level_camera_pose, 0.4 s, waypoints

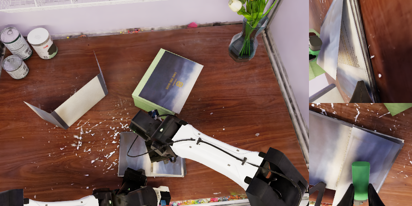R 14 801 217, -1 99 13, 95 -3 30, 23. L -59 844 157, 26 70 67, -24 71 -66, 0. Camera 874, -2 90 43, 100 2 0
R504700304499599513595497530023 L485711289526570567476571434000

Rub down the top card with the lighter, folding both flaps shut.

R485699306497599517598500519000
